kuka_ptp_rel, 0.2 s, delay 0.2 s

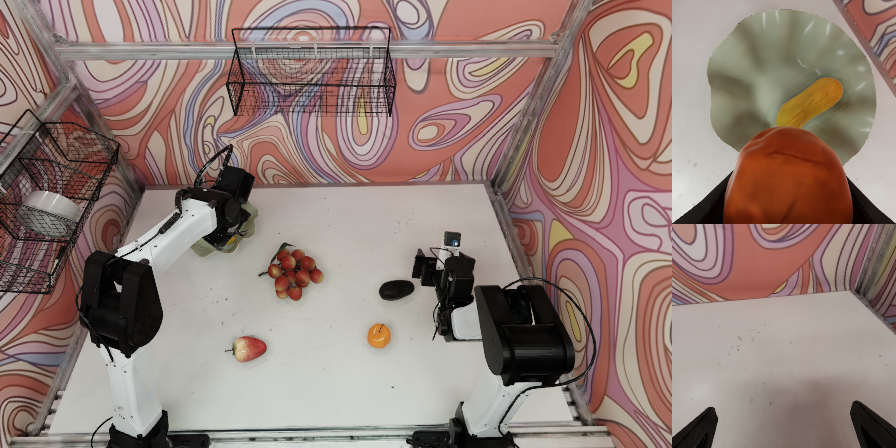R joints 1 99 26 54 4 3, 420 -313 88, 94 -6 -34, -8 -100 -3, 94. L joints -19 116 99 -50 -27 -70, 476 227 136, 46 33 -83, 79 -57 22, 67. Camera -114 -57 883, 63 0 -78, -1 -100 -1

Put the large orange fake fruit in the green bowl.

L: PTP_REL {A1 1.98, A2 2.21, A3 2.73, A4 0.25, A5 0.84, A6 2.00}
L: GRIP(27.4)
